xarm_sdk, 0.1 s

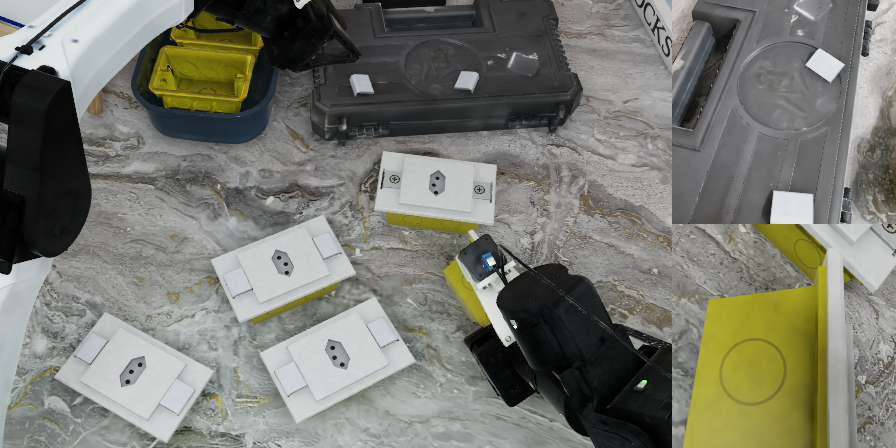R 231 -169 39, 70 17 -69, 48 -83 29, 52. L 511 -12 136, 21 -73 -65, -96 -29 0, 39. Camera -110 3 746, 54 -1 -84, -1 -100 1
right.set_servo_cartesian([231.0, -168.8, 39.4, 157.6, -41.4, 45.2])
right.set_gripper_position(495)
left.set_servo_cartesian([510.5, -11.7, 136.2, 179.6, -49.4, -73.1])
left.set_gripper_position(366)

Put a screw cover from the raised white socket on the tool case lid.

right.set_servo_cartesian([234.1, -169.3, 60.4, 157.6, -41.2, 45.3])
right.set_gripper_position(112)
left.set_servo_cartesian([510.5, -11.7, 136.0, 179.4, -49.3, -72.9])
left.set_gripper_position(372)
